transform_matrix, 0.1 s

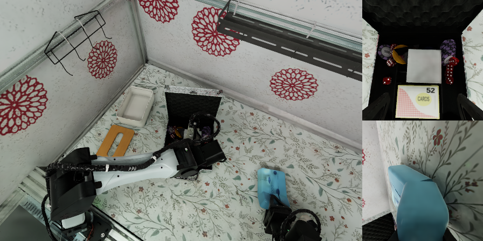R 374 -244 35, 77 27 -58, -55 -18 -81, 33. L 400 97 99, 58 26 -77, 39 -92 -2, 92. Camera 154 -3 764, 42 24 -87, 49 -87 -1
right matrix: 0.326 -0.554 0.766 0.374 -0.945 -0.182 0.270 -0.244 -0.010 -0.813 -0.583 0.035; gripper: 0.033
left matrix: 0.715 0.388 0.582 0.400 0.290 -0.921 0.259 0.097 0.637 -0.017 -0.771 0.099; gripper: 0.092

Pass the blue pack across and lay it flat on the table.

right matrix: 0.336 -0.551 0.764 0.373 -0.942 -0.185 0.280 -0.242 -0.013 -0.813 -0.582 0.035; gripper: 0.022
left matrix: 0.715 0.390 0.581 0.400 0.291 -0.921 0.260 0.097 0.636 -0.017 -0.772 0.099; gripper: 0.093
